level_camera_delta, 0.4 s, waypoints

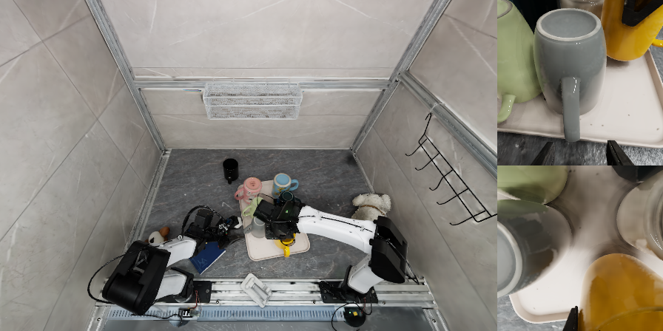R 109 788 306, -4 98 21, 100 4 -1, 7. L -37 833 322, 85 48 23, 28 -2 -96, 42. Camera 891, 0 77 64, 100 0 0

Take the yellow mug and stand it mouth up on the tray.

R499517500499500500493 L514507512503496501499
